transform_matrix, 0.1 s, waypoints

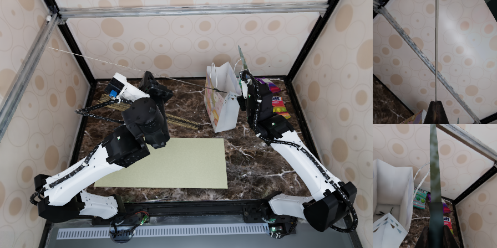R 383 -220 354, 95 -14 -29, 0 -89 46, 17. L 259 125 543, 98 18 5, 7 -62 78, 0. Camera -172 27 985, 53 -1 -85, -1 -100 0
right matrix: 0.322 0.005 0.947 0.383 0.434 -0.890 -0.143 -0.220 0.842 0.457 -0.288 0.354; gripper: 0.017
left matrix: -0.175 0.072 0.982 0.259 0.761 -0.622 0.181 0.125 0.624 0.779 0.054 0.543; gripper: 0.000

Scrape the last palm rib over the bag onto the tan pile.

right matrix: 0.320 -0.004 0.947 0.383 0.434 -0.888 -0.150 -0.220 0.842 0.459 -0.283 0.354; gripper: 0.000
left matrix: -0.255 -0.030 0.966 0.284 0.673 -0.724 0.155 0.083 0.695 0.690 0.204 0.596
